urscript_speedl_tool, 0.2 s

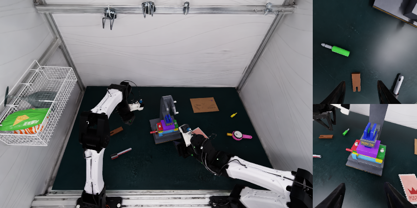R 127 739 383, -45 53 72, 85 1 52, 65. L -157 791 538, 9 100 0, 52 -5 -85, 57. Camera 877, 1 77 64, 100 -1 0

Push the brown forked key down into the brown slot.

speedl(in_tool([0.000, 0.000, 0.000, 0.00, 0.00, 0.00]), a=5) # right
rq_move(79) # right
speedl(in_tool([-0.015, -0.059, 0.017, 0.20, -0.43, 0.00]), a=5) # left
rq_move(103) # left
